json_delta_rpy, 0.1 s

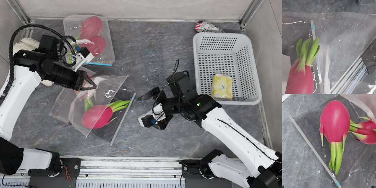R 189 -49 173, 4 78 -63, 77 38 52, 92. L 265 140 216, 2 -69 -73, -38 -68 63, 2. Camera -49 -31 909, 38 0 -92, 1 -100 1

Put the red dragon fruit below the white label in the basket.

{"right": {"position": {"x": 1.7, "y": 5.0, "z": -4.2}, "rotation": {"roll": 0.2, "pitch": 0.0, "yaw": -0.4}, "grip": 1.00}, "left": {"position": {"x": 1.2, "y": 0.9, "z": -0.2}, "grip": 0.00}}
